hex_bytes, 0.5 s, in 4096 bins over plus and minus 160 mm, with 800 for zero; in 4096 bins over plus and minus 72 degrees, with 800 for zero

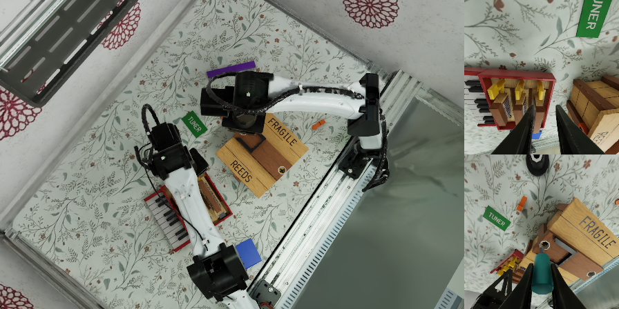R 28 813 232, -1 100 1, 98 2 -18, 24. L -110 889 120, 10 99 5, 76 -11 64, 32. Camera 985, 0 98 19, 100 0 0

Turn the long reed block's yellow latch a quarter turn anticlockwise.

7F380580F7FB7FD800DDC80B80985884E80E878A96
